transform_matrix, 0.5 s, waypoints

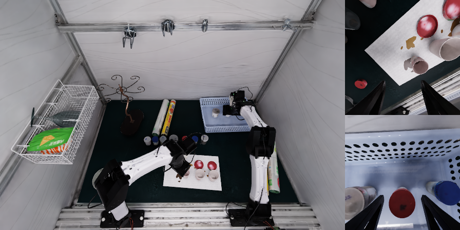R 617 -332 50, 54 -2 -84, -4 -100 0, 74. L 214 37 99, 11 -9 -99, -66 -75 0, 72. Camera -83 62 905, 62 0 -78, -1 -100 -1
right matrix: 0.838 -0.042 0.544 0.617 -0.035 -0.999 -0.024 -0.332 0.544 0.001 -0.839 0.050; gripper: 0.074
left matrix: 0.743 -0.661 0.109 0.214 -0.655 -0.751 -0.089 0.037 0.141 -0.005 -0.990 0.099; gripper: 0.072

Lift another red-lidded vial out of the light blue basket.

right matrix: 0.836 -0.031 0.548 0.616 -0.028 -1.000 -0.014 -0.331 0.548 -0.004 -0.837 0.053; gripper: 0.073
left matrix: 0.934 -0.358 0.025 0.251 -0.357 -0.934 -0.013 0.191 0.028 0.003 -1.000 0.090; gripper: 0.071
